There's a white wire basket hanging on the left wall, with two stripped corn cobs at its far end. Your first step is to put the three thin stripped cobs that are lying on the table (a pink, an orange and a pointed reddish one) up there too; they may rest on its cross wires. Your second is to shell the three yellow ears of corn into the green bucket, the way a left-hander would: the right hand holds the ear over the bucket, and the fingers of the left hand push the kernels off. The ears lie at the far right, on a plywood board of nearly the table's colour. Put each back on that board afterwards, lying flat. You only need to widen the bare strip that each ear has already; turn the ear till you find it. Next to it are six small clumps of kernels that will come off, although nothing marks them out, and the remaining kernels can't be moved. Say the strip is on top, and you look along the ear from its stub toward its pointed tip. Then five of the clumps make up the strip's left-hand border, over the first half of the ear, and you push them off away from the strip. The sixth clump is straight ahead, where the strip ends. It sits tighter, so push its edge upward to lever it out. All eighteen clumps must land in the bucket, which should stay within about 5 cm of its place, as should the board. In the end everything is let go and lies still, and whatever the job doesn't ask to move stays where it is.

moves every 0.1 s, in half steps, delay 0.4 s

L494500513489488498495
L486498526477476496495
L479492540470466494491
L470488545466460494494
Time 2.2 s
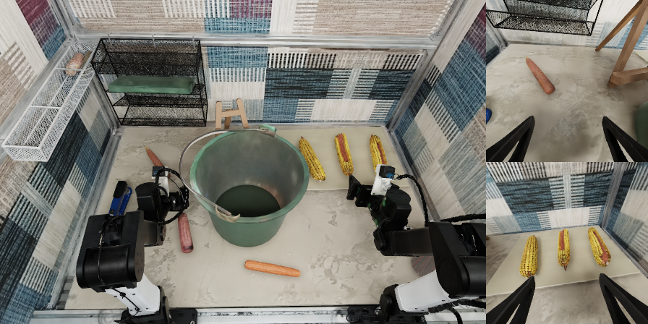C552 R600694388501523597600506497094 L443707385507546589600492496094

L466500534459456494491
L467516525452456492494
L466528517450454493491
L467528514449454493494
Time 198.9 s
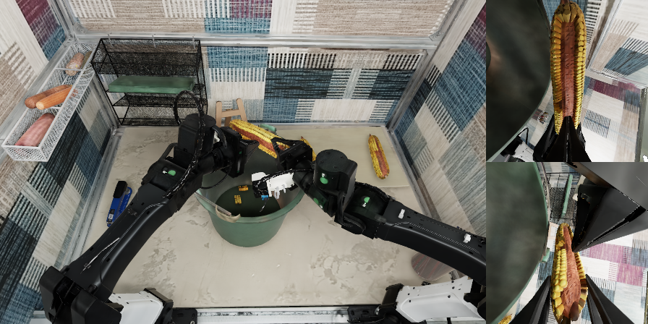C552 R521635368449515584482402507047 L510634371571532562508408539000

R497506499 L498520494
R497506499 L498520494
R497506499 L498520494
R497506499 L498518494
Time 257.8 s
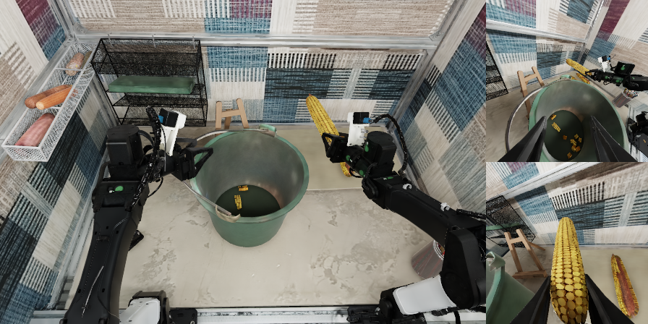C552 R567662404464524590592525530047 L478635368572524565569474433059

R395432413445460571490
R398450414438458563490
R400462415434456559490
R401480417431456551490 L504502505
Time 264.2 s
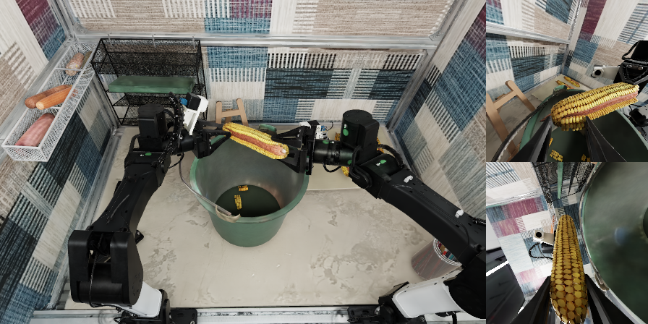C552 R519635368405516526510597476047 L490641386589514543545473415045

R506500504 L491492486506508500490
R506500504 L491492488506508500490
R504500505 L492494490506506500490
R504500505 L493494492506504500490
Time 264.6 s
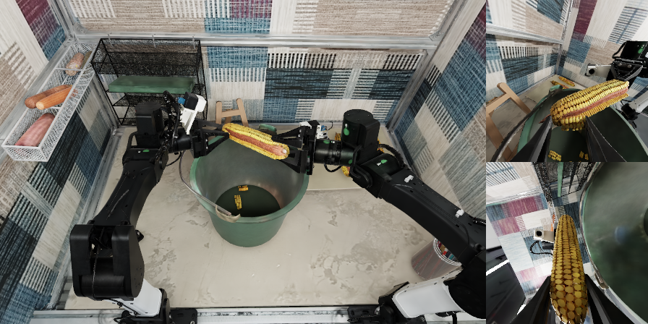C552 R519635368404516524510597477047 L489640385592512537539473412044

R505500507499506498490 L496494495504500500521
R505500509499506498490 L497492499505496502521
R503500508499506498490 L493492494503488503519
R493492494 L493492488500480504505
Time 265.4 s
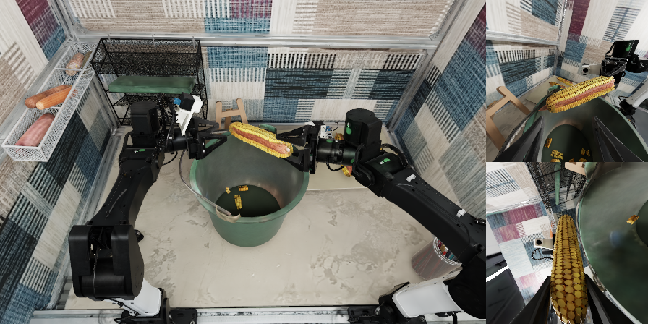C552 R522637371406519530511596473047 L487639384593510534536478409067

R498486494505496502490 L547530483475460518489
R498486494505496502490 L544530481473456520479
R499488496 L534528489473450525480
R499488496 L528526494474452522490
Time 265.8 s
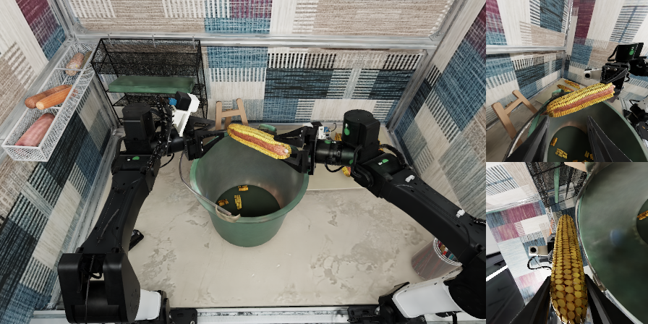C552 R521637370406519528512596474047 L488632379588512546548485413047

R499488498 L524514489478454521479
R500490500 L510516492480454520479
R500492500 L507518495481456518494
R500494500 L504518494482460515500
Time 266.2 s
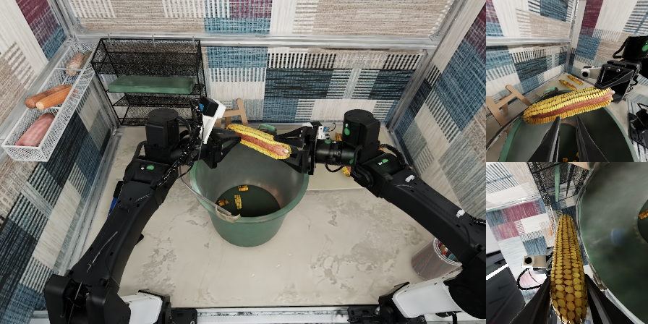C552 R521636369406519527511596474047 L498633374581521554557485419021

R501496502 L499520496483464513500
L492520501486468509500
L488520507463460482500
L486522507440452454500
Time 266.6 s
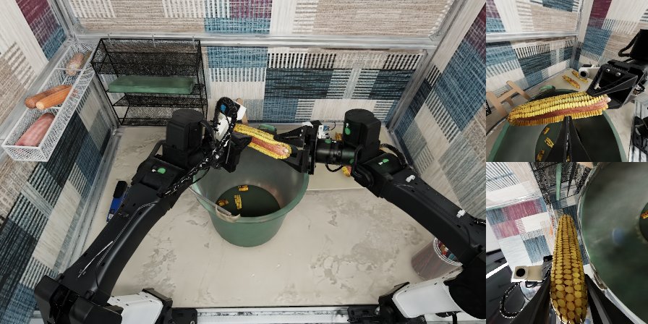C552 R521635369405518527511596475047 L506631370572532562568489427000

L488520507423444430500
L489518506414440419500
L491518505410440412500
L493518505406438409500
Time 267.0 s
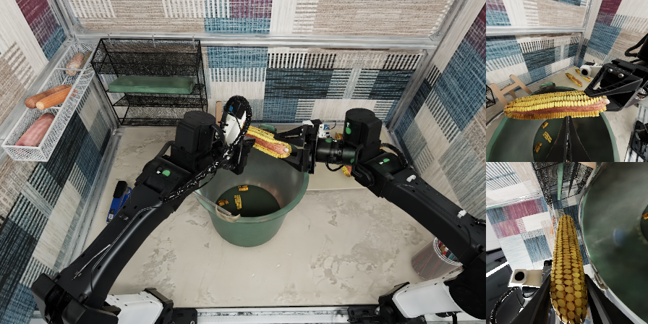C552 R521635369405517527511597476047 L507631368566536566574483435000

L495516504406438407500
L497516503405438405500
L495516504405438405500
L495516504405438405500
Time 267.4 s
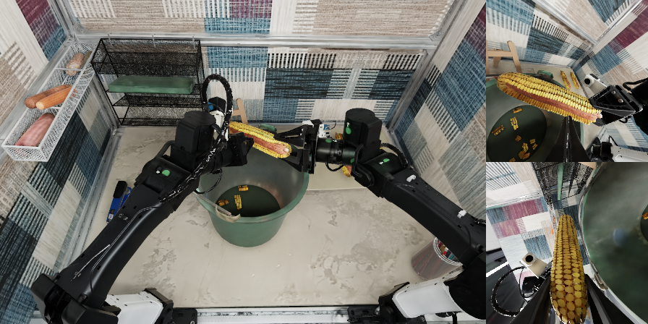C552 R521635369405517527511597476047 L506631369565537567570437467000

L499518509435452428500
L504520511462466450500
L502522512481476473500
L501524515488480485500
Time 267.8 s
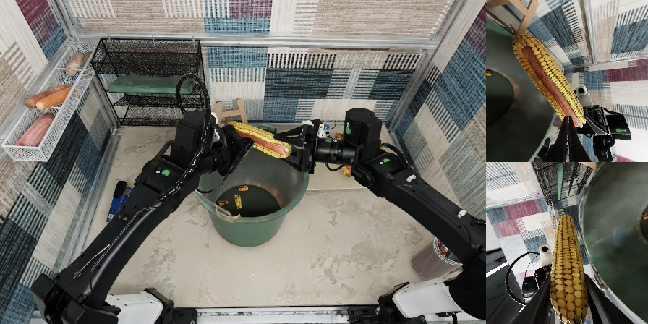C552 R521635369405517527511597476047 L506631369565537567537408516000

L503516514495484491500
L506518517496486495500
L503524514495486498500
L502530512491486499500
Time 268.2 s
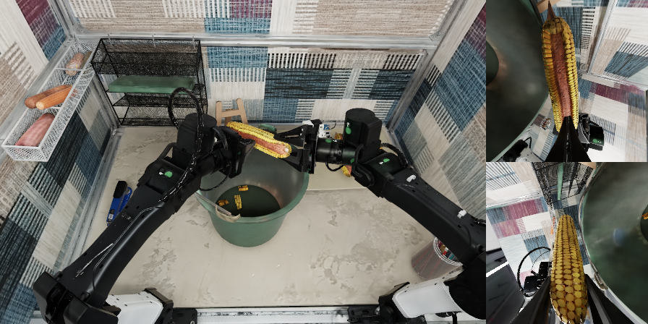C552 R521635369405517527511597476047 L507632370565536567513408537000

L500532511491488499500
L500532511491488499500
L500534511492488501500
L501534508490488502500
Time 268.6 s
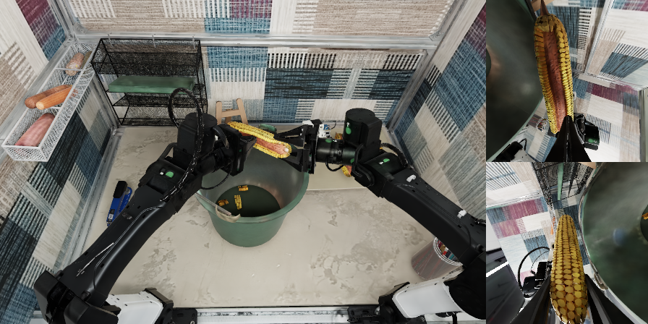C552 R521635369405517527511597476047 L508631371565532568509407536000

L498530507490490502500
L496518506494490502500
L493508505498494501500
L496504501
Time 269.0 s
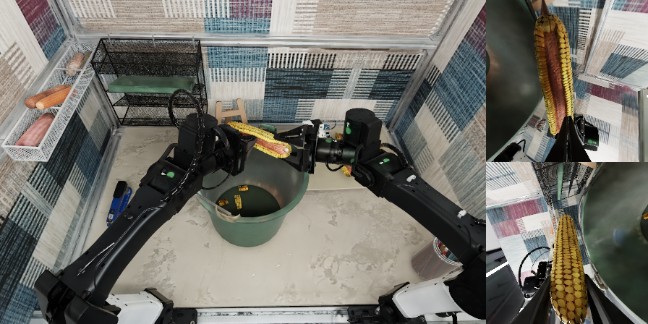C552 R521635369405517527511597476047 L508632371565533569508407536000

hold
hold
hold
hold
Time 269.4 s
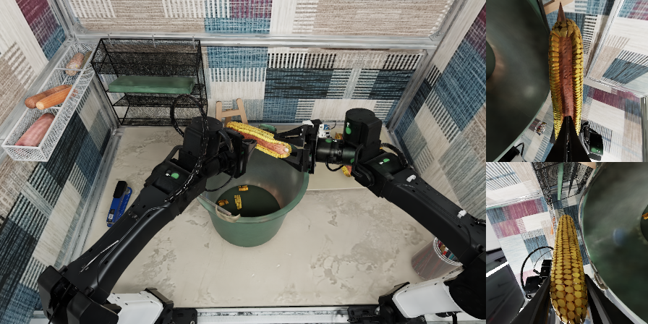C552 R521635369405517527511597476047 L508635372562535570507409540000

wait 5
L504496505501504497500
L507496512502508495500
L513500517502508495500
L515506522501506497500
L516512520500504500514
L515512518500502500506
L512510515500502500506
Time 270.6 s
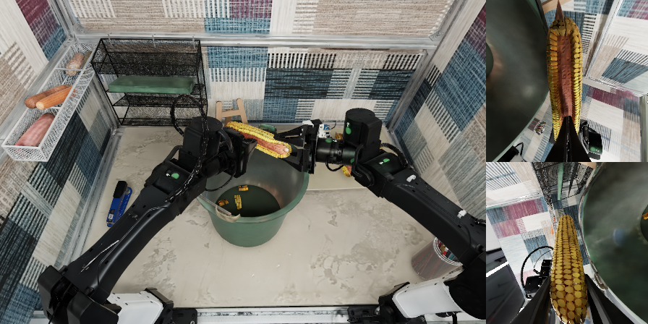C552 R521635369405517527511597476047 L508634372562534570506408539000

R495502493 L509502512
R495502491 L508502510502502499508
R495502491 L508504510500502500506
R495502491 L508504510
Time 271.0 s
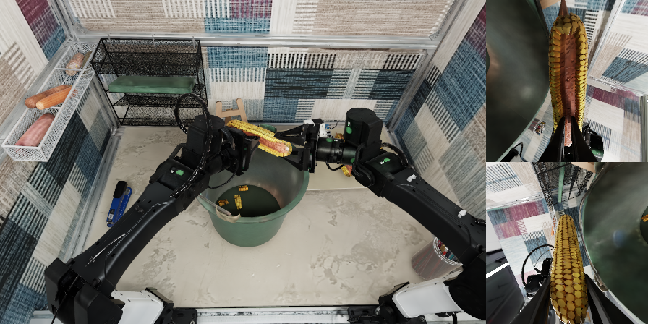C552 R521634370406517529511597477047 L510636374564534569506408539007

R495502491 L507502508
R494502489 L507502508
R494500489499494503490 L507498506
R493498488499494503490 L504496505497502503512
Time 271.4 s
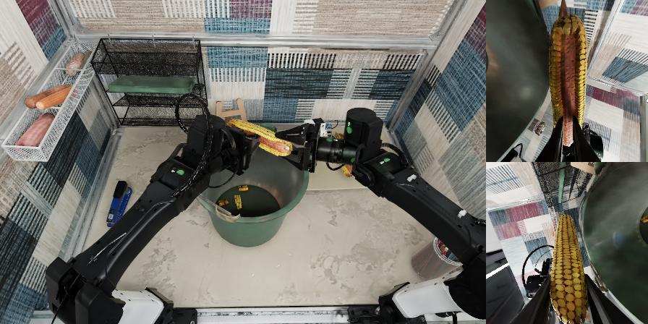C552 R521634370406517529510597477047 L510636375564533569506408539012

R493496488499494503490 L503496501493502505512
R490496485501492502490 L502496499483504513511
R489496481501490502490 L499492498477506517500
R489498483499490503490 L496488495472506521500
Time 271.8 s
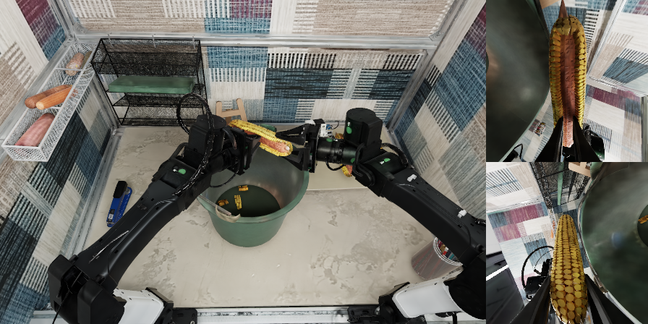C552 R522635371407518530511596476047 L511637375564534569506408539013

R490502480498490501490 L495490491472508521500
R490506478496488501490 L494496489470508522500
R490508478496488500490 L496498489472508523500
R490508478496488500490 L493498488475508520506
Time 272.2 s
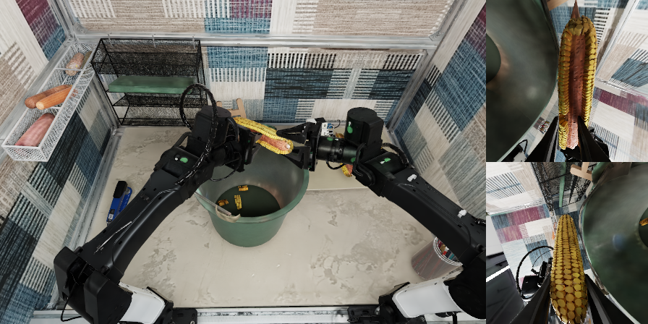C552 R522634372407517533510597476047 L511637376562545564514413548025

R489508476496488500490 L491498486480506516506
R490508478496488500490 L483496478493504505500
R490508478496488500490 L478492470505500496500
R490508478497490499490 L469484467520496484496
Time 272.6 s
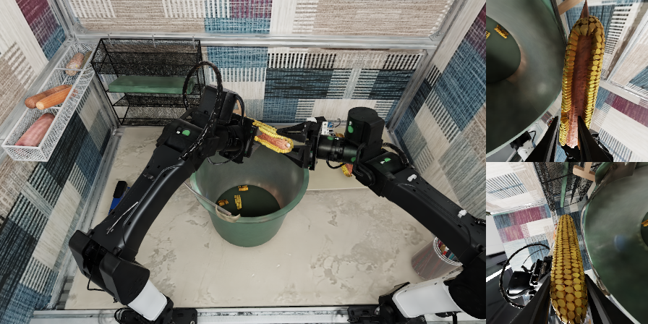C552 R522634372407516533509597477047 L511636376559560554524423559026

R493504488500494500490 L466472472530492476495
L474468488528490479500
R511500517504508499490 L479468506531488476484
R516504526503514497490 L478470517536486472484
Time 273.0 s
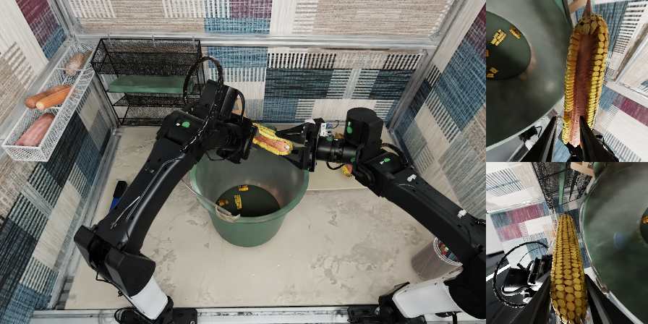C552 R521634370406517529510596475047 L509637373557566548530428563030

R515504524501514497490 L479478518533486473481
R513502523501512497490 L483482517524488478489
R511502519501512497490 L486476520520488484500
R509502518502510499490 L491480516513490489500
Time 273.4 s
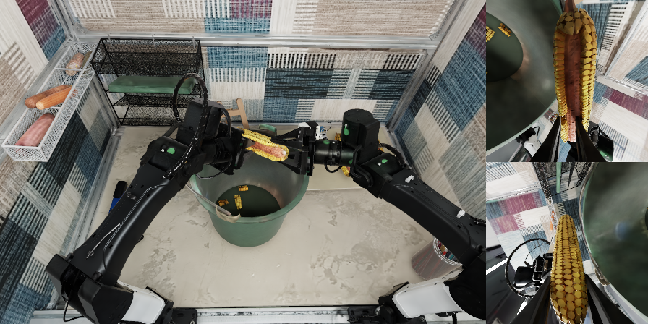C552 R519634366404516522511596475047 L507636369562555555523420555019

R507502512502508499490 L495484508508492493500
R505500509 L494486507505492496500
R502498506 L492494503501494497500
R501496502 L492500501500494500500
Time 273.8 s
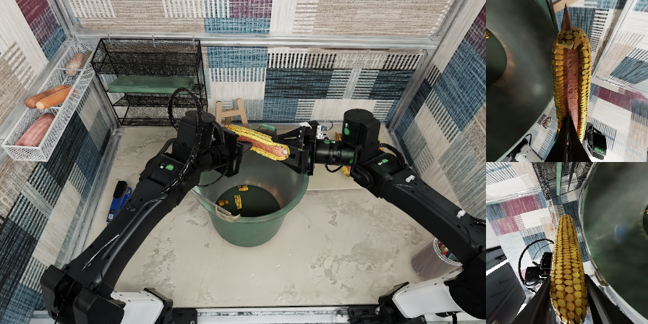C552 R519635367404517524511596476047 L506637372565541564512411545000

L491504499498494501500
L490506497496494501500
L490508497496494501500
L490508497496494501500
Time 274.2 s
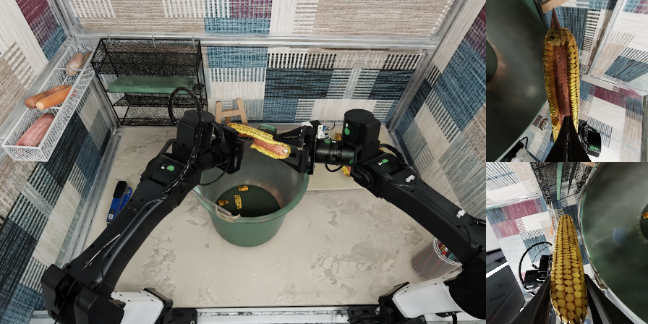C552 R520635369405517526511596475047 L506635374566536566509409541000

L492508496496496501500
L494506496
L495504493
L497502492
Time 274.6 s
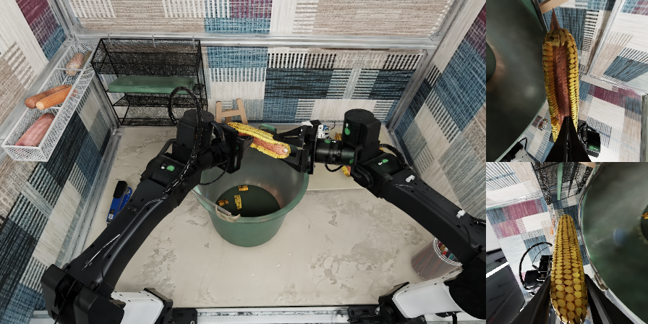C552 R520635369405517527511596476047 L506634374566536567509409540000

L497502492
L498498494
L499496496
L499498498
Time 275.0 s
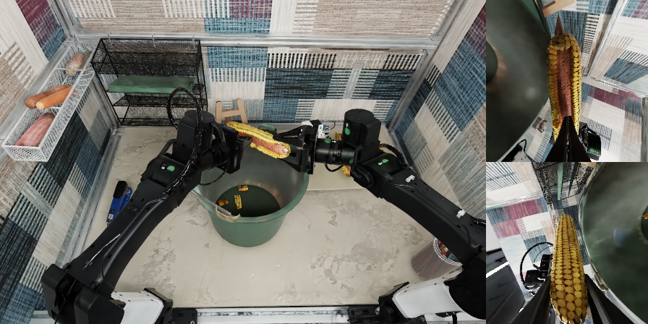C552 R520635369405517527511597476047 L505635374564537567508409541000

L500498500
hold
L504502505
L506504511
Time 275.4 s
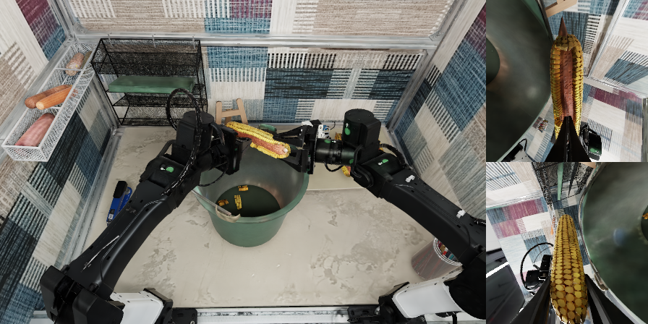C552 R520635369405517527511597476047 L505636374564537567509410542000

L510506515
L517510522
L520512525501500497514
L520510527501500497506
L515504522503500497505
L511504517
L510504515502500499509
L510502515502500499507
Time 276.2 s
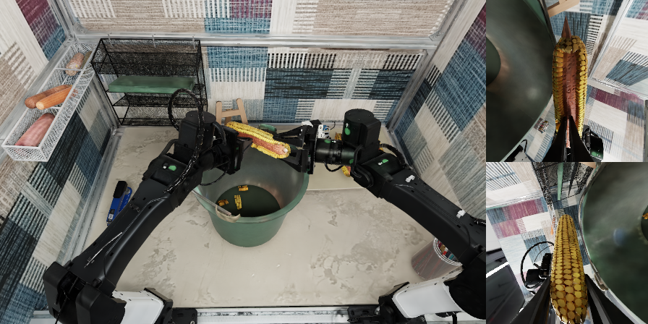C552 R520635369405517527511597476047 L506637375564538567509410543003

L509504514
L509504514
L507502512
R498500494 L505502509
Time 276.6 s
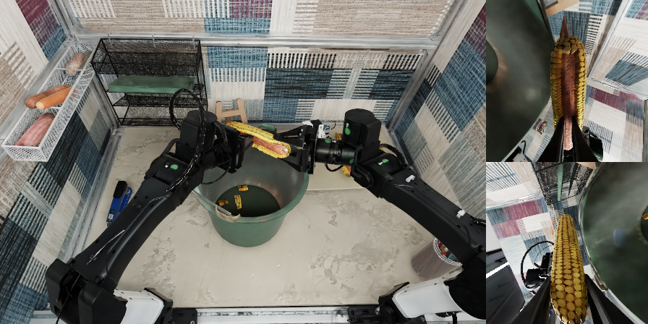C552 R520635369405517527510597476047 L506637376564537567508410543011

R495500491 L502502506496500501512
R495498491 L501502502493500505512
R493496488498494501490 L500500500485504512511
R492496484498492501490 L499492496480506516500
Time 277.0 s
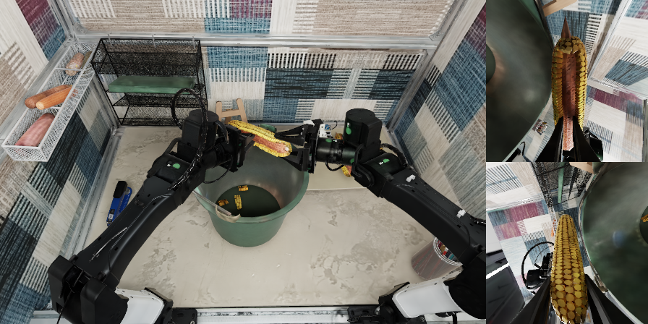C552 R521635370406517529510597476047 L507637377564537567508410542012

R492496484498492501490 L495488491477508519500
R491498482498490501490 L496490489476510522500
R491500482498490501490 L496492489474512522500
R491500482498490501490 L497494486474512522500
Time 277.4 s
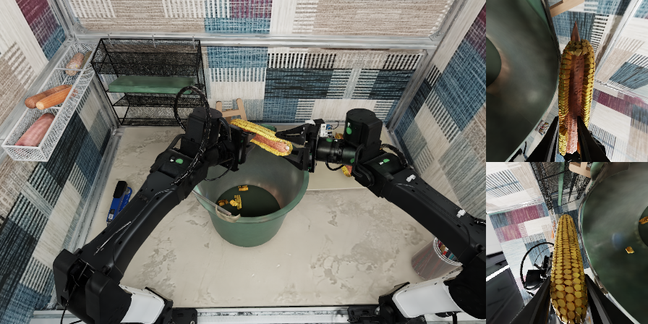C552 R522635371407518531510597476047 L508639378563543565511413548025

R491500482498490501490 L494494485479512518506
R490502480497490499490 L493492481482512515506
R490502480496490500490 L487488475495508504500
R491502482497490499490 L479482472508504493500
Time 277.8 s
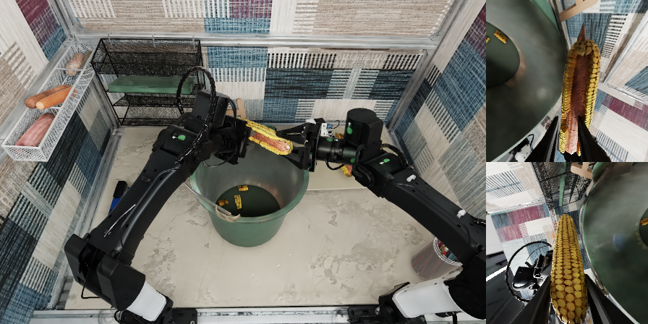C552 R522635372407517532510597476047 L507639378559557557521421558026

R493502486497492499490 L479472465523500481495
R495496493 L482456462536496472495
R502492506 L500446470543494467481
R510492520504510500490 L513442478543492467484
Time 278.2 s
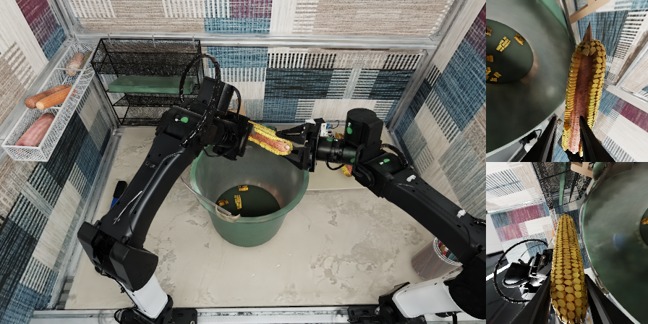C552 R522635371406517530510597476047 L506639376554569548530431566031

R514494531506516500490 L519444489538492471492
R514494533506518500490 L519454495530492476490
R513494529504516500490 L513462500523492481490
R512494526504514499490 L511468500520492484500
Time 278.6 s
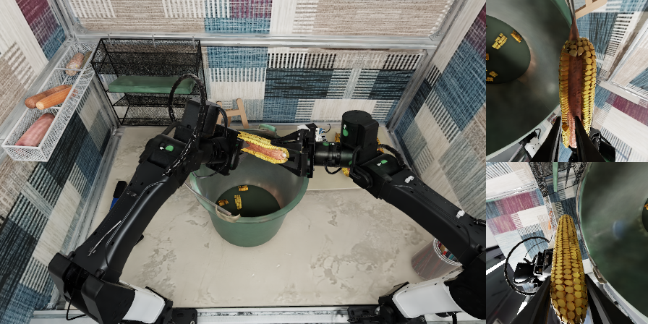C552 R519636365404518520512596474047 L503639370559560554524423559019

R509496518502510499490 L505472496515494488500
R504496511502506499490 L501476497512496491500
L499478503511496494500
L499484503507498495500
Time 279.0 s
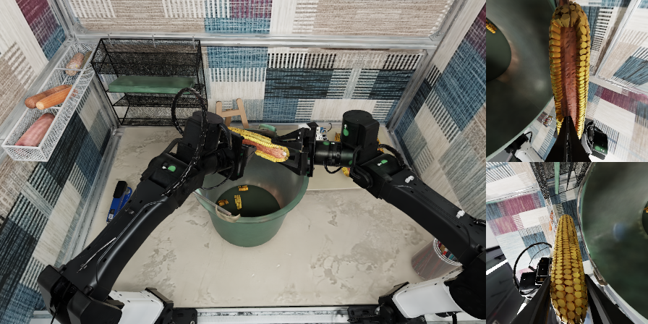C552 R519635367404517523511596475047 L508636369564544563513413548000

L498490501505498496500
L497494497
L497496497
L496498495
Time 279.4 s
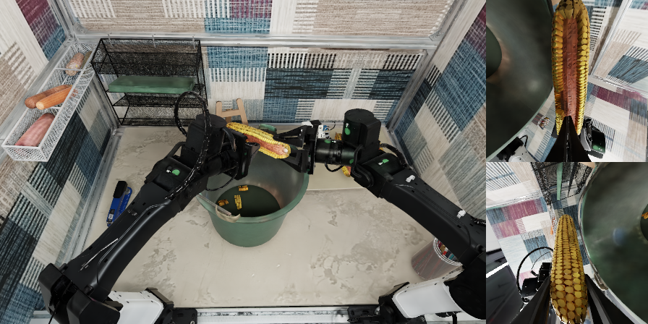C552 R520635369405517527511596476047 L510635369564540566510411544000

L494498496
L494500496
L496498495
L496496495
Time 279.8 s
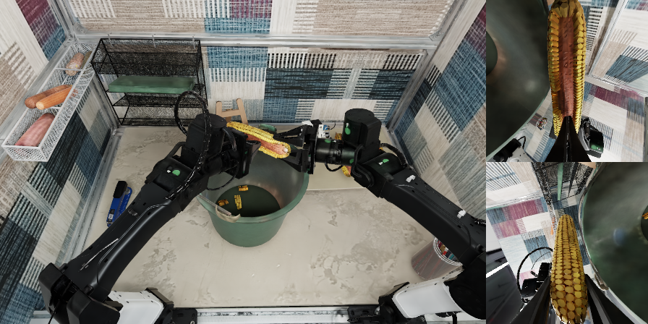C552 R520635369405517527511596476047 L510634370564538567509410543000

L496490495
L496490495
L497492497
hold
